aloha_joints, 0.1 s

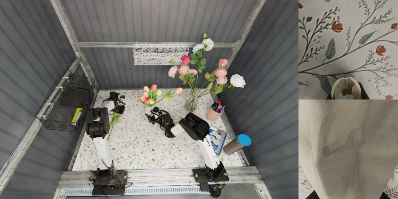R joints 38 133 58 70 -5 -1, 426 59 76, 72 69 -9, 69 -72 0, 62. L joints 2 122 85 -30 10 20, 485 296 22, 38 -15 -91, -35 -94 1, 23. Camera -110 74 887, 64 -1 -77, -2 -100 0
[0.041, 2.133, 1.476, -0.519, 0.167, 0.358, 0.25, 0.666, 2.315, 1.007, 1.223, -0.081, -0.014, 0.66]

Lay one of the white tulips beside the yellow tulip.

[0.039, 2.135, 1.474, -0.520, 0.164, 0.366, 0.19, 0.666, 2.315, 1.007, 1.223, -0.081, -0.014, 0.61]
